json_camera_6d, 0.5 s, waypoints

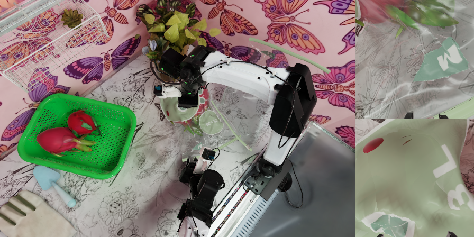R 32 -68 721, -5 29 96, 3 -96 29, 50. L 53 152 718, -11 -54 84, 92 27 29, 19. Camera 749, 1 -39 -92
{"right": {"position": [0.032, -0.068, 0.721], "rotation": [-0.998, -0.039, -0.039, 0.026, -0.956, 0.291], "gripper": 0.050}, "left": {"position": [0.053, 0.152, 0.718], "rotation": [0.379, -0.801, -0.463, 0.919, 0.268, 0.289], "gripper": 0.019}}

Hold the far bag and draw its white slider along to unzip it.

{"right": {"position": [0.042, -0.043, 0.740], "rotation": [-0.999, -0.020, 0.029, 0.030, -0.930, 0.366], "gripper": 0.050}, "left": {"position": [0.094, 0.152, 0.715], "rotation": [0.427, -0.758, -0.493, 0.903, 0.380, 0.198], "gripper": 0.015}}
